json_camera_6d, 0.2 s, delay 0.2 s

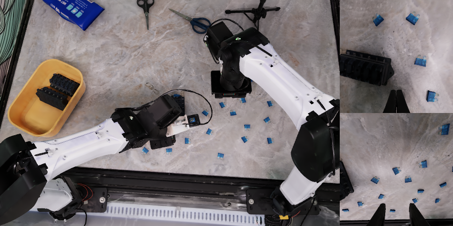R 163 -53 789, 8 33 94, 100 -1 -8, 31. L 1 49 824, 38 6 92, 20 97 -15, 0. Camera 845, -3 -31 -95
{"right": {"position": [0.163, -0.053, 0.789], "rotation": [0.012, -0.943, 0.332, 0.997, -0.014, -0.076], "gripper": 0.031}, "left": {"position": [0.001, 0.049, 0.824], "rotation": [0.903, -0.244, -0.353, 0.203, 0.968, -0.147], "gripper": 0.000}}

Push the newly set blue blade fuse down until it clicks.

{"right": {"position": [0.163, -0.054, 0.785], "rotation": [0.009, -0.946, 0.324, 0.997, -0.015, -0.070], "gripper": 0.030}, "left": {"position": [0.011, 0.041, 0.834], "rotation": [0.899, -0.226, -0.375, 0.212, 0.974, -0.078], "gripper": 0.000}}
